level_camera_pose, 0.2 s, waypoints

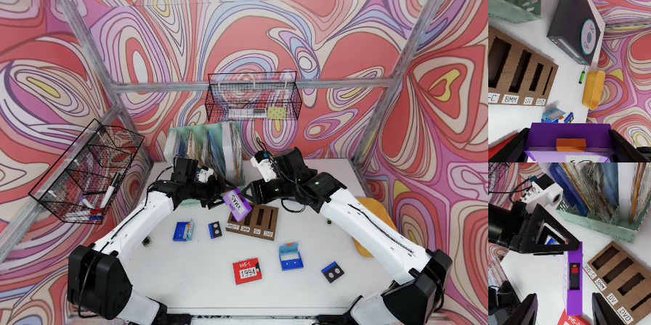R 3 539 402, -70 60 37, 68 43 59, 48. L -79 611 449, 75 58 32, 56 -81 16, 70. Camera 843, -2 71 70, 100 3 0
R501635351430560537568543559048 L480653362575558532556419516070

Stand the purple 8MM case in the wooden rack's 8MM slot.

R501635350430561537568543559048 L481643364579549537551414506030
